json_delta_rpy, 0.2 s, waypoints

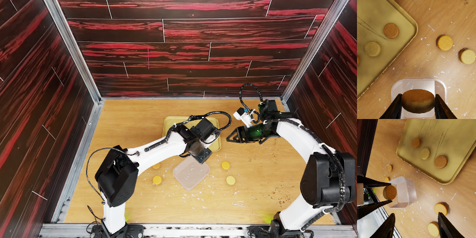R 342 -165 168, 15 71 -69, 40 -68 -61, 57. L 291 -34 129, 25 -31 -92, -76 -65 1, 41. Camera -116 57 885, 62 1 -78, 1 -100 -1

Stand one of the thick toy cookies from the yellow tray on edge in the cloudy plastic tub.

{"right": {"position": {"x": -3.9, "y": -4.7, "z": -5.9}, "rotation": {"roll": -1.6, "pitch": 1.0, "yaw": 0.5}, "grip": 0.65}, "left": {"position": {"x": -12.2, "y": 15.5, "z": -13.1}, "rotation": {"roll": 5.7, "pitch": 3.8, "yaw": 1.4}, "grip": 0.38}}
